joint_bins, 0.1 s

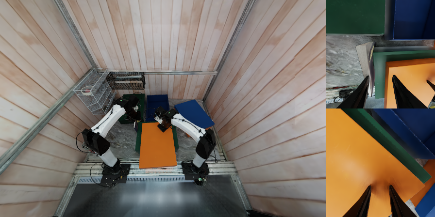R joints 45 97 90 -69 1 -1, 261 -57 168, 18 16 -97, 69 -72 1, 40. L joints -23 99 101 -81 4 -27, 318 155 202, 14 -14 -98, 5 -99 14, 47. Camera -118 -50 874, 64 -1 -77, -1 -100 0

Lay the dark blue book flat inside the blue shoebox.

128 128 128 128 128 128 111 127 129 130 128 128 127 129
